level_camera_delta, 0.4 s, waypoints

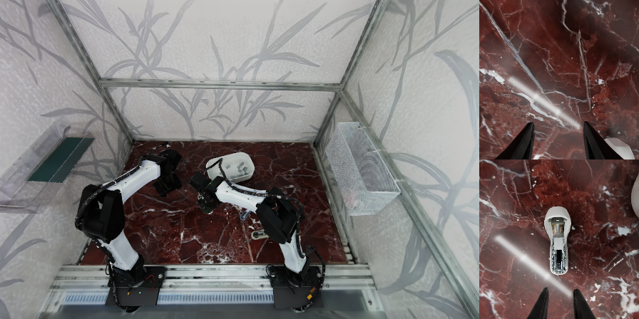R -115 826 401, -19 96 22, 76 0 65, 23. L -297 805 455, -11 99 10, 77 3 63, 50. Camera 901, 2 78 63, 100 -3 0

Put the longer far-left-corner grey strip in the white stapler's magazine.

R505477503499502499501 L500500500500500500501
